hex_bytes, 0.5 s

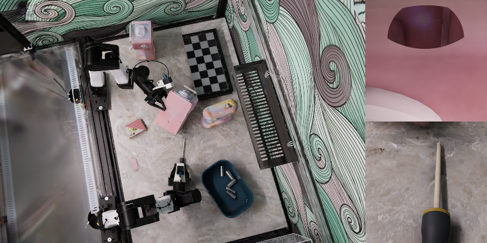R -12 1404 125, 3 41 91, 100 3 -4, 39. L -76 1306 388, 69 14 -71, -37 -77 -51, 46. Camera 1417, 0 97 24, 100 0 0

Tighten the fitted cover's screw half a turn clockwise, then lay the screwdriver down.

7F47FE80B80481B7F69038017FF7FE800800800FC1
